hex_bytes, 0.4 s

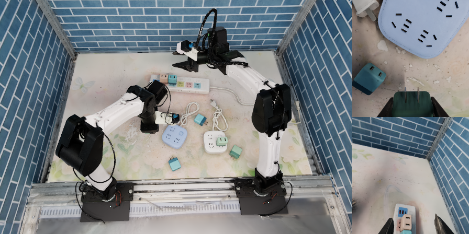R 9 660 610, -93 31 18, 7 -33 94, 47. L -89 817 373, 7 100 1, 4 1 -100, 40. Camera 901, 1 89 46, 100 -1 0

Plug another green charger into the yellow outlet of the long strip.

92167B6367AE70E69E7FC8DF8297AA71A8375BCFFF
